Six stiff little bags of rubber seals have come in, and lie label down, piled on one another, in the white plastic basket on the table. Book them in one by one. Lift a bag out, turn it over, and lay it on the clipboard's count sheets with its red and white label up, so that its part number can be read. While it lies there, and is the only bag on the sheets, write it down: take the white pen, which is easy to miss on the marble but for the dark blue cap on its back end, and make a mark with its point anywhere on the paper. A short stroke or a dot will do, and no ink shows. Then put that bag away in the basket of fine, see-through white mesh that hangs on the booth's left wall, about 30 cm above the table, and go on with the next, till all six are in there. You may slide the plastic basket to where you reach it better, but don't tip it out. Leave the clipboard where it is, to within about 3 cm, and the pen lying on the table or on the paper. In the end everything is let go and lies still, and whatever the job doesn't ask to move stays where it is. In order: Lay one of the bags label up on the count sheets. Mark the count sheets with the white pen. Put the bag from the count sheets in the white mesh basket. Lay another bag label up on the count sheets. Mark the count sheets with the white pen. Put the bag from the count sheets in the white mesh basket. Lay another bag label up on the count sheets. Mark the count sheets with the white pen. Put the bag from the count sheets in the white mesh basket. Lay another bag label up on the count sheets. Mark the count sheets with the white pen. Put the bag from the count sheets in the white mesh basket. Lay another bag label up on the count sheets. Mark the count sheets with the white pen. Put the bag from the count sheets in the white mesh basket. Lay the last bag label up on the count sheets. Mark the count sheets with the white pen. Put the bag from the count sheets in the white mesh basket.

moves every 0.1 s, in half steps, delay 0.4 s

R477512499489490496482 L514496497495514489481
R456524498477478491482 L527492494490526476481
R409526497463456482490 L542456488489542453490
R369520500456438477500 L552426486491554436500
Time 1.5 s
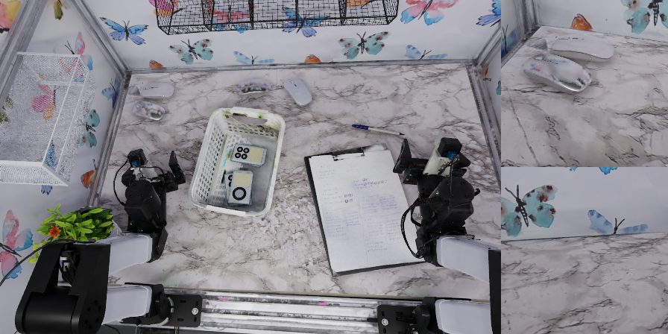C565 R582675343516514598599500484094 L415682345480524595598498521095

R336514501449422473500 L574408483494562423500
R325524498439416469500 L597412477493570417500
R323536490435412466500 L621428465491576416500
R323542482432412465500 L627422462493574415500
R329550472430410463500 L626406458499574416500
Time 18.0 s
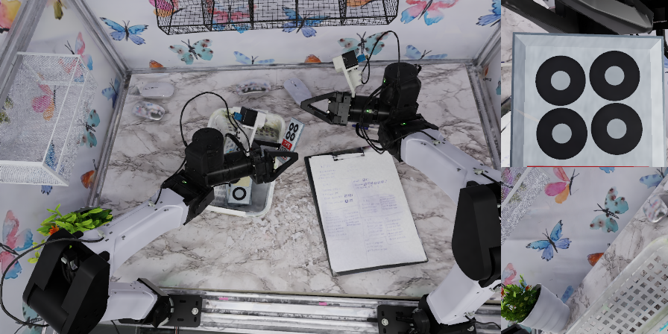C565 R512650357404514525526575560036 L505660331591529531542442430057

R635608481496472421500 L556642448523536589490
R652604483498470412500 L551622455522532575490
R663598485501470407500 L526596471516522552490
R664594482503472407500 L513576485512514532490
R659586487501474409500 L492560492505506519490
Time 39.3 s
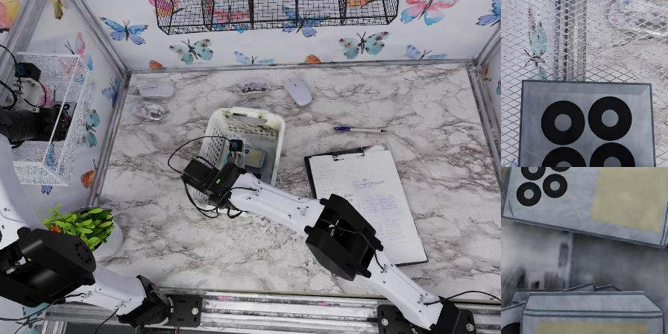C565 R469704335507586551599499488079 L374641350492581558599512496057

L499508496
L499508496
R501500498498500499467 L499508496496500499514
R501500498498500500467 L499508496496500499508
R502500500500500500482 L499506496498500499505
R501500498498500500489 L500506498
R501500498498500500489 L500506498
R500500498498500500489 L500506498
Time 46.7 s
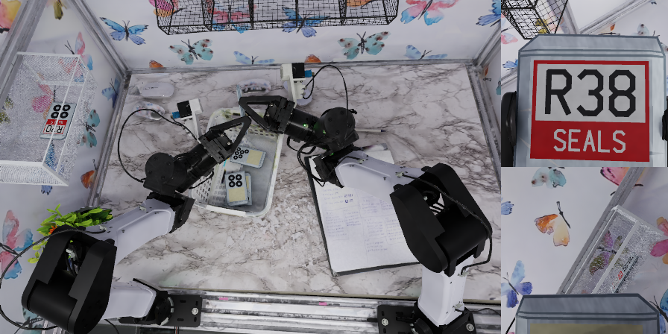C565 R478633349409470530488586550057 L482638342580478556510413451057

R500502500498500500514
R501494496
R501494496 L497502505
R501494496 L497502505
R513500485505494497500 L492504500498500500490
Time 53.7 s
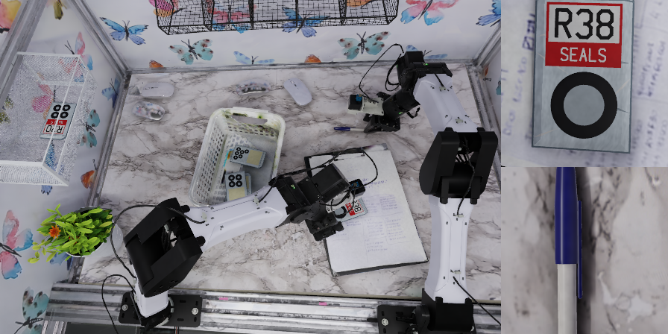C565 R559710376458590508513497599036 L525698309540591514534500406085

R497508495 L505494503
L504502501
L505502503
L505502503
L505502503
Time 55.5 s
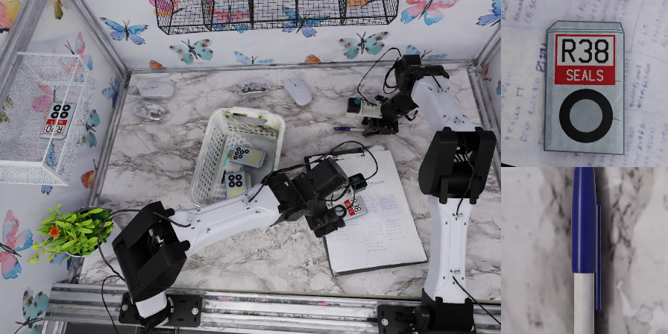C565 R558712374457590506512500599036 L526690310546587516532500405085

hold
hold
R500502500500500500488
R500504500500500500488
R500504500500500498469
R501504498498500499475
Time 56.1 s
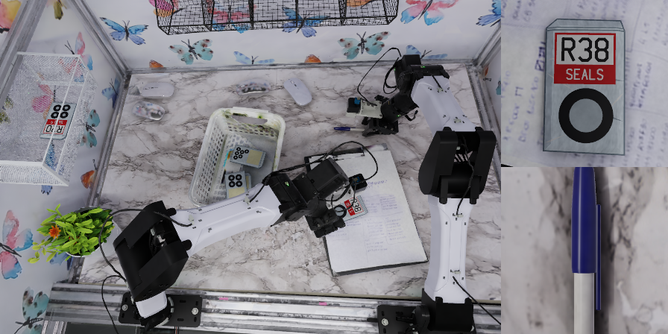C565 R558712374457590506512500599036 L526691310546588516532500405085

R502488500500500498492
R500472500500500500493
R495436503508502508493
R490402509516504517493
R483380498525508535493
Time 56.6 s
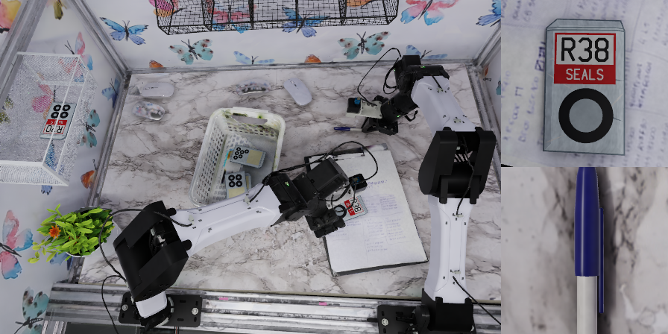C565 R558712374456590505512500599007 L526691310546588516532500405085

R480358492537512551493
R485352479542520566493
R487360480546524575493
R486376475545524580493
R483386471544522582493
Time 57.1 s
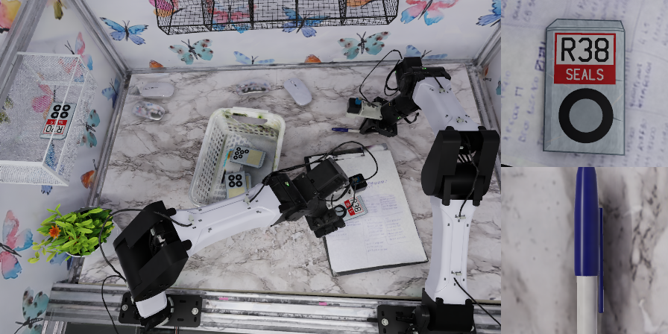C565 R556710372451587504512502599007 L526691310546588516532500405085

R483396469541520577493
R486396468539518571493
R491418479536514555493
R497440486530510542493
R500466502526506525493 L502500501501500498500
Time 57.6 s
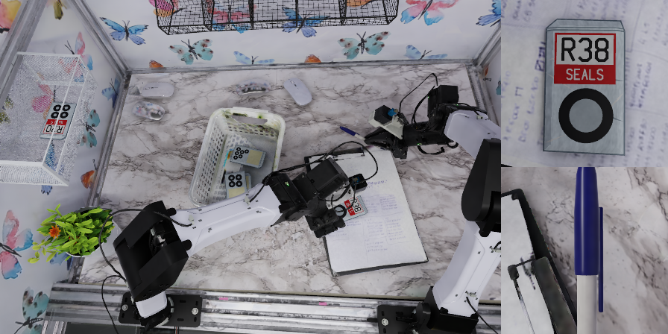C565 R554697356420554526531500595008 L526691310546588516532500405085

R504486507521504511493 L507500503
R506492515518502506493 L523514509504500491500
R505504513513500503493 L539530516506500488500
R506506509509500502493 L552558519505502486500
R506504507506500501493 L557580517505502485500
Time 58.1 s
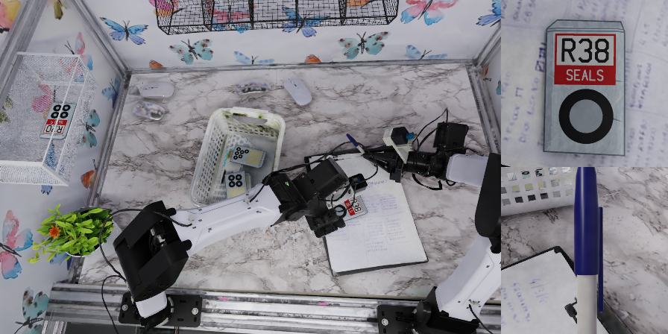C565 R551696347411528537540506592008 L526691310546588516532500405085

R507508504 L546578512502502489500
R511512502 L534566504500502492500
R516512500 L520544497
R522512497497504495493 L513532493
R525512500497506495493 L506522490
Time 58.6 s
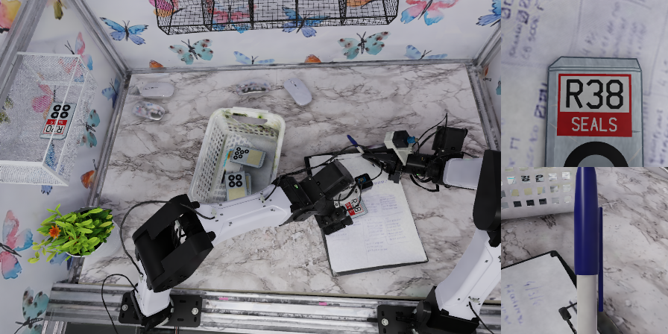C565 R551697348410522537539501592008 L534700314551584518532501405085

R524512505494508493493 L500520490
R518512506494508493493 L495520487
R516512507494508493493 L492522483495502503500
R514512509494508493493 L490524484495502505500
R514512507494508493493 L490524484495500505500
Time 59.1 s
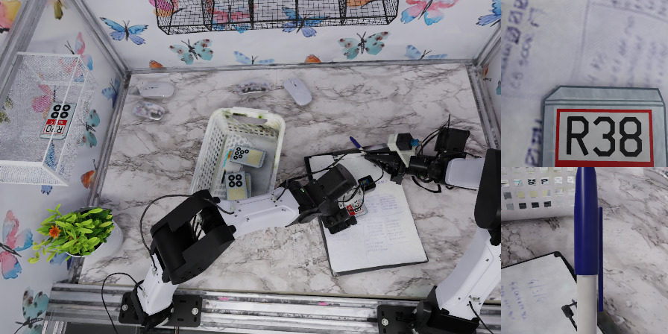C565 R553697347409519537537499593008 L538706316554582520532502405085

R514512507494508493493 L491522486495500505500
R514512507494508493493 L495514487
R512510506494506493493 L500504492
R510510506494506493493 L498504492
R510510506494506493493 L497504497
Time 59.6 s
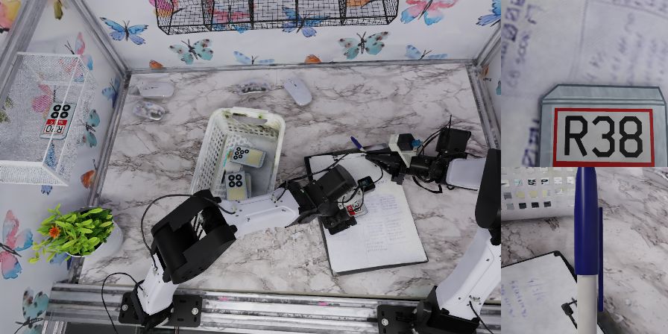C565 R553697347409519537537499593008 L537708316553582519532502405085

R508510506496504493493 L496504499
R507510504496504493493 L496504499
R507510504497504495493 L496504499
R507510504499504494493 L496504499
R507510504499504494493 L496504499
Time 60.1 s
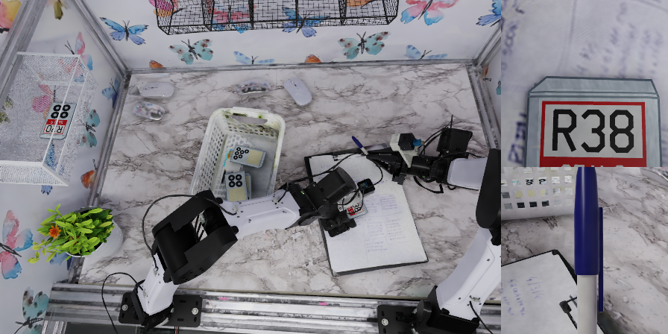C565 R554697347409519537538499593008 L537708315553583519532501405085

R505510505499504494493 L498504499
R505510505499504494493 L498502499
R505510505499504494493 L498504499
R505510505499504494493 L498504499
R505508505499504494493 L498502499
R505510505499504494493 L498502499
R505510505499504494493 L498502499
R505508505499504494493 L498502499
R505508505499504494493 L498502499
R505508505499504494493 L498502499
R505508505499504494493 L498502499
R505510505499504494493 L498502499498500500461
R505508505499504494493 L498502499498500500461
R505510505499504494493 L496502501500500502478
R505508505499504494493 L496502501500500500489
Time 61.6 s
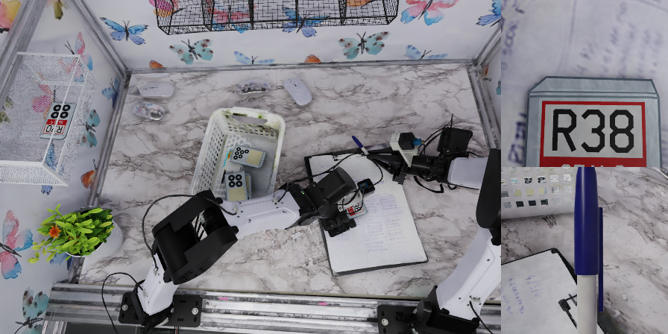C565 R554697347409520537538500592008 L537708315553583519532501405085

R505508505499504494493 L498502500500500500489
R505508505499504494493 L496502501500500500489
R506504501494504493493
R505500497489504490493
R513500503480504476493 L496494501
R520502508473504463493 L494486499500498502490
R534514529466500442493 L480452503500492502490
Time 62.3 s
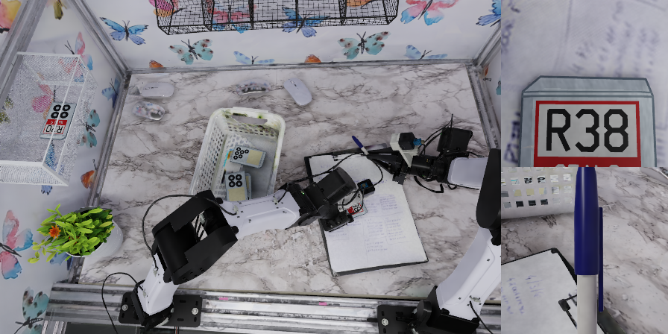C565 R554697347409520537538500592008 L537708315553583518532500405057

R543524543464496426493 L467420508502484501490
R548530557462492416493 L444372515505472497490
R544538555458490417493 L432328524512460489490
R534536556461490423493 L428296533520454481490
R531528561467490430493 L420290543523450476490
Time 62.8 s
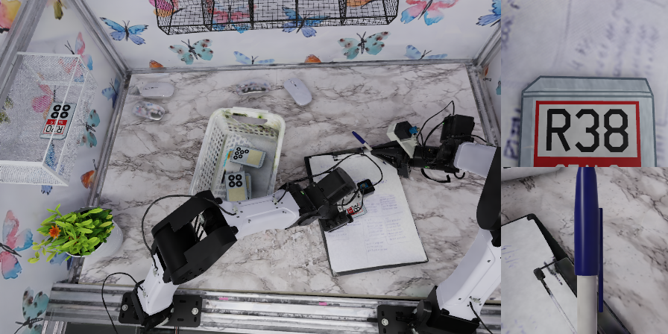C565 R559699353417543537543505590008 L536708314552584517532500405057

R519520553482492449493 L400320548522450479490
R506514544492494467493 L382350548518450481490
R494512518499494486493 L363380548517450486490
R485506516505494497493 L357390546517452486490
R478496513507494504493 L352394545519452485490
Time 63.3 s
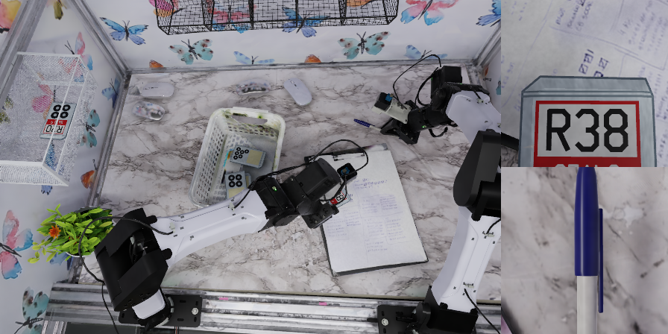C565 R569706369448582523542501591008 L523685313548583528548502412057

R477492514508494506493 L352394543521454483490
R476492512508496506493 L353396540521456483490
R476492512508496506493 L355398538521456485490
R476492512508496506529 L357398538521458485490
R476492512508496506529 L359402537520458487490
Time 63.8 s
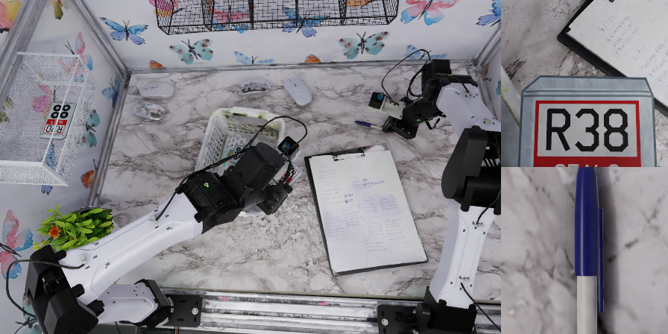C565 R572711373461591518540499591008 L496667320540579546571505430057

R476484510508496506521 L359402537520460487490
R476474510506496507500 L364396534522464487490
R464448504506498507540 L367384535525466486490
R452422499506498509540 L369374537529468485490
R416398491506498509521 L373370536530472487490
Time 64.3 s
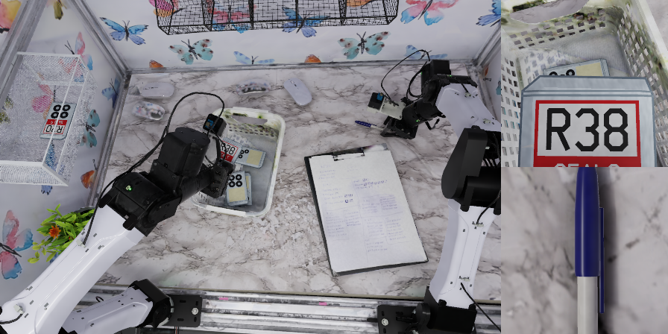C565 R572711373462591518540499592035 L465654327527575561589505454057

R385372484509498510500 L378370533528474489490
R356364474511496510500 L398354530531486491490
R344372465509496510500 L415344530529496493490
R344390458502498510500 L422340526532508495490
R350406455500500510500 L421342523534514498490
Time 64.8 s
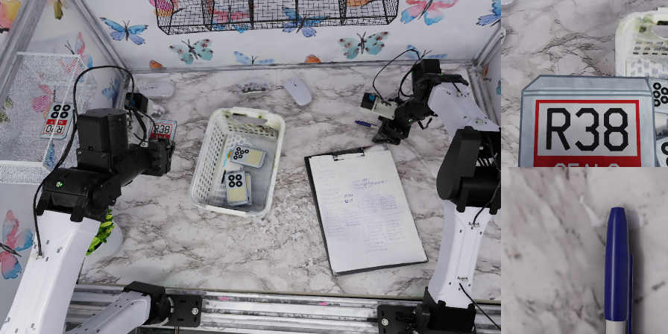C565 R565709372461591516538500592075 L431641334508571569599502487057

R356410456498500509500 L398380513531516501490
R358406455499500506500 L381412509528516504490
R356398462502500508500 L370444506522514505490
R353392467506500509500 L372454505520512508490
R353410469509500510500 L406446501523510511490
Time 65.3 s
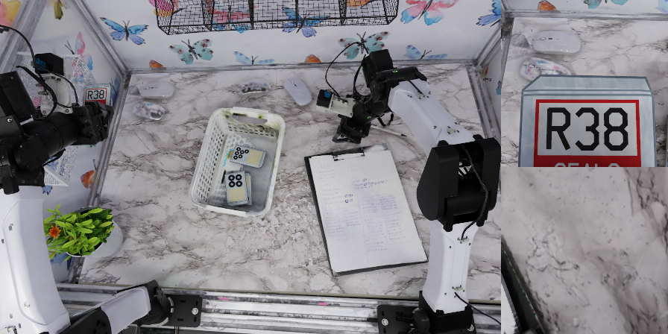C565 R533693365457589513531501595075 L408619341504564577600497497057

R355438468507500511500 L437440496524508513490
R384470472502498508500 L478436495522508515490
R407490479501498506500 L500434498522510515490
R449494493 L506440501520508516490
R481486505503504505500 L504446501518506514490
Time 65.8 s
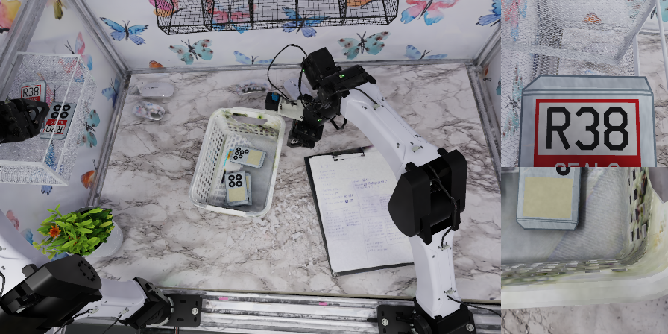C565 R502680356454588512524500597075 L378617342504562578600493501057

R493474514506506507500 L500448500518504514490
R493470514506504509500 L500446502517504512490
R493470514506504509500 L500452500517502512490
R493470514506502509500 L500464500512502509490
R493470512506502509500 L500480500508500506490
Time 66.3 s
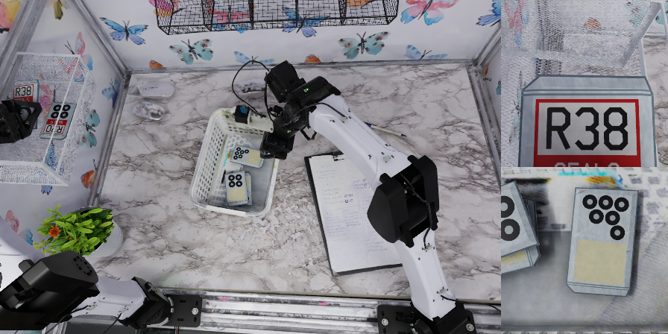C565 R488682350454588508521502598075 L376616341505560580600493498057

R492474510506500507500 L501484498505500505490
R495482503503500505500 L501486498
R496486499 L503490495
R497490497 L501494498
R497492497
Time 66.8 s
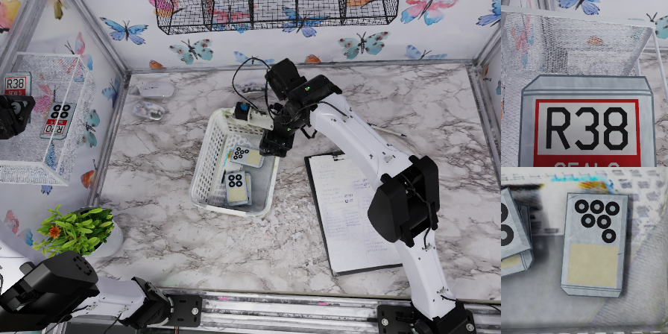C565 R488680352453588510523501597075 L376611342504556583600498496057

R499492496
R500492498 L498504500
R500492498 L498504500
R500494498 L498504500
R501494498 L498504500
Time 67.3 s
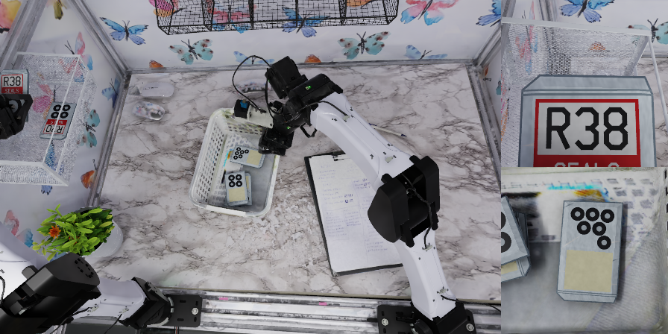C565 R487679352452587511523500597075 L377609341503554584600500496057

R501494498
R502494500
R502496500
R500498498
hold
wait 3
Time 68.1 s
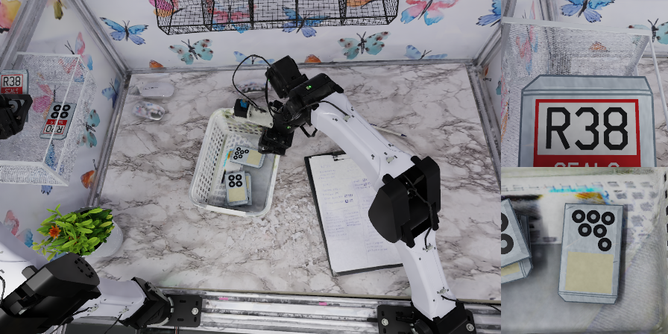C565 R487678352451587511523500597075 L377609341503554584600500496057

R486516509500504502505 L492520502491496506490
R472532519503506503505 L486538501482494512490
R439570531504510507500 L481576508466492520490
R415610538502514508500 L481612515452492522490
R400650536499512504500 L484636526441494518490
R402674531496512501500 L482646529437492513490
R429650529500510498500 L484622528449492510490
R452614530504508501500 L489592523463494507490
R472578529506506501500 L494558510477496505490
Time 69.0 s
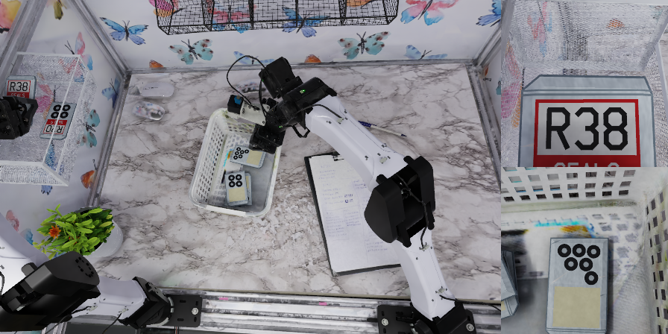C565 R479681356447583516527498596079 L375616343496563577600509498057

R481566525506504501500 L497544503486498503490
R490566517503504497500 L501536498490498502490
R496570511501504496500 L503536497492500500490
R501568506499504494500 L504520499
R505568503498504492500 L504508499
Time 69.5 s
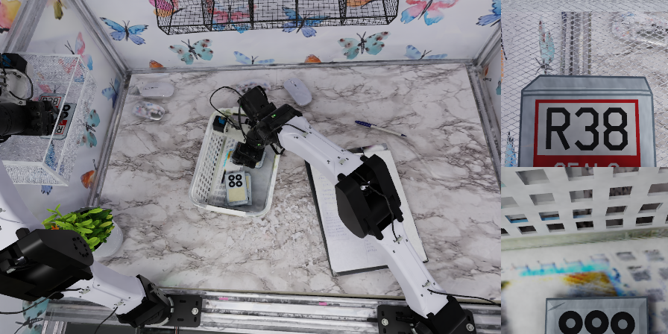C565 R468702357447583514529502596079 L373633349492579560599512497057

R506570501496504491500 L504504499
R506568499496504491500 L504504499
R506566499496502491500 L506506499
R506566499496502491500 L506506499
R507562496496502491500 L506504499
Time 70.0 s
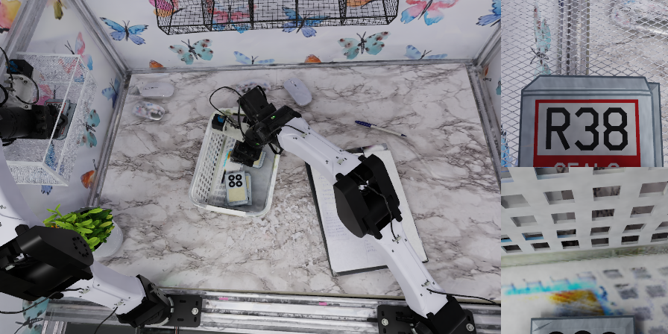C565 R466702359444581518529500596079 L373638349493582557599511497057

R505544497496502493500 L505500497
R501518498 L503500497
L503500495
L503500497
hold
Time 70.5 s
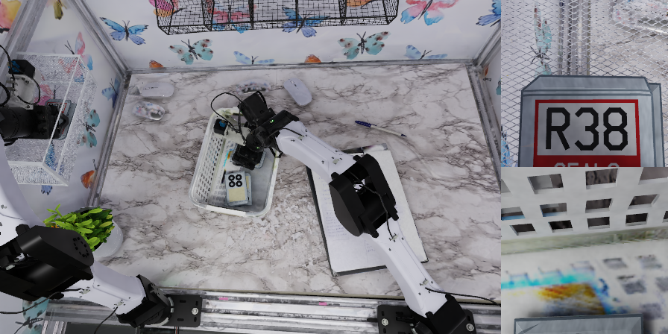C565 R467710359447583517531500595079 L373638349492582557599512497057

hold
hold
hold
R500498500500498500466 L500500498498498500514
R500498500500498500466 L500500498498498500508
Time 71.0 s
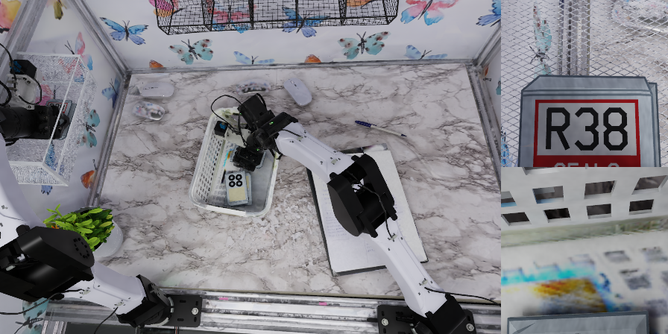C565 R467711359448584517531500595079 L373638349492582557599513496057

R500498500500500500482 L500500498500500500505
R500498502500500500489
R500498500500500500489
R500498502500500500489
hold
hold
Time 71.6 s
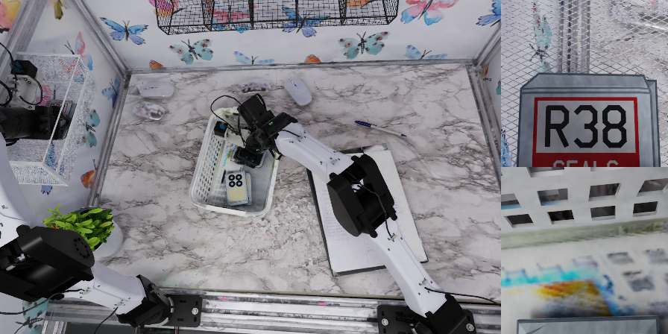C565 R467711359448584517531500595057 L374639349491582556599513496065

hold
R503496497 L508478498510502498500
R505496495498500499490 L518456496519506494500
R508468490495500497490 L527408485536508487500
R511442485493500497490 L529370475551508482500
R506384488494502508490 L537346465558510476500
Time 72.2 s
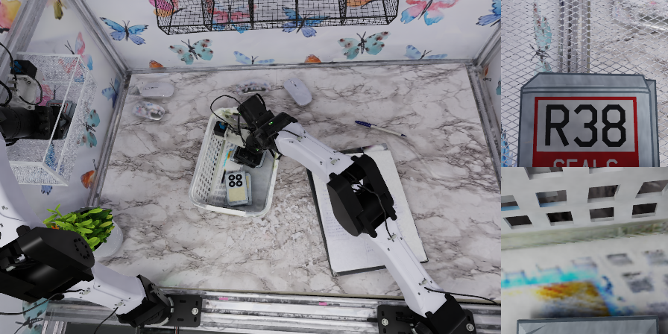C565 R467711359448584517531500595057 L374638349491582556599513496065

R500334492496502519490 L544332461562510475500
R494292493492508547490 L578364472553514479500
R490260494488512571490 L606404479541518484500
R501258496480518591490 L638450492530524487500
R505274503475522602490 L655478505524528488500
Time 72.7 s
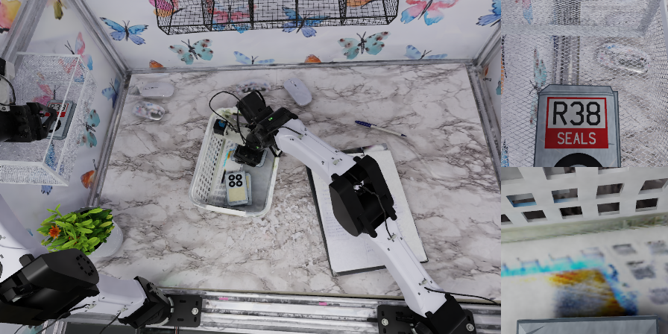C565 R468708358450585514531502595057 L377624344497570571600508497065

R510304498467522606490 L659498512519532477521
R507318494465520607490 L651504514517530467521
R507318488467518606490 L630516513512530446512
R513304487472518607490 L620524511510532428500
R519294485476520608490 L607532508504534413500
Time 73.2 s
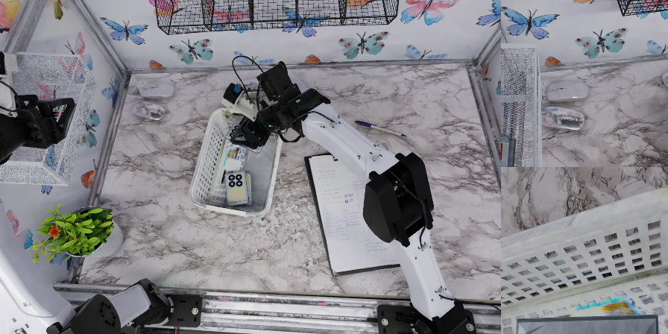C565 R470675356423562513538529588057 L404606336516548586598501482070

R529288483478522610490 L604532505505536406500
R537294481478524610490 L601526501505536408500
R544300477476524608490 L596520498508536410500
R540320478481524593490 L583508497510532420500
R536338477489520576490 L573500497511528425500
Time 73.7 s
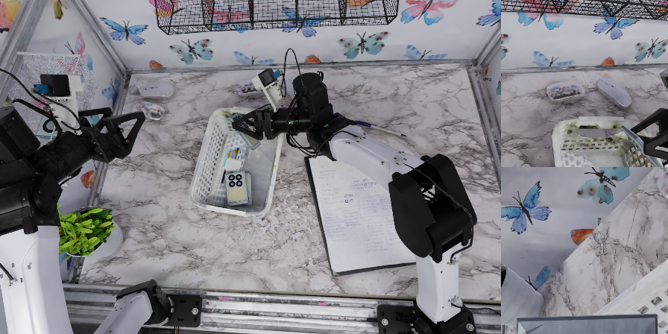C565 R472660355404520518527571565057 L430618335549534580586465463085

R525370476500512553490 L565492495513524433500
R521398477508508535490 L560494492514522437500
R522420480511506522490 L552500492510520444500
R521432483512506516490 L545504491509516449500
R518438481511506514490 L532496495508508463500
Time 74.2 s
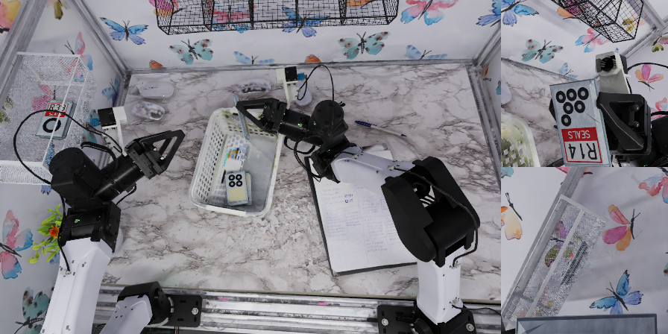C565 R475644355407482533498589545057 L448635333574506568548425455085

R518438481513504511490 L523496495506504474500
R518438479513504511490 L508480498510500483500
R518438479513504511490 L501482504510498489500
R514442482513504511490 L496488507506496492500
R510460489510502508490 L496494507503496495500
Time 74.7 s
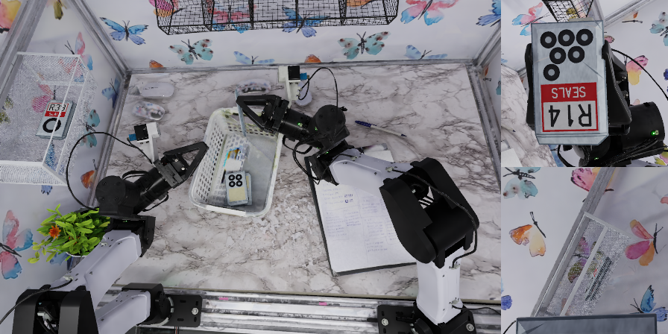C565 R476640355410476535493590543057 L459645332581488557519412456085

R503486497 L498500509
R500508502 L498502509
R499514504 L498504509
R499514504 L499502504
R499512504
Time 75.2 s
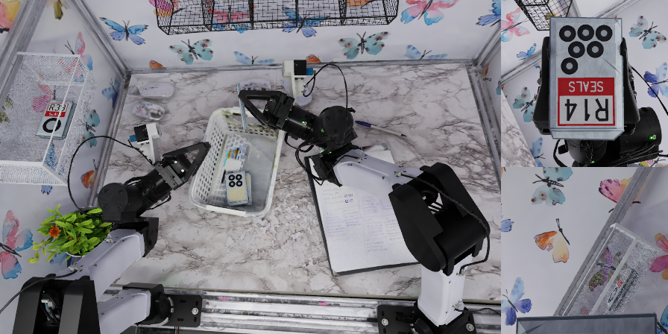C565 R478631352412468534488586550057 L460642330581480555513414451085

R499510504
R499510504
R499510504
R499510504
R499510502
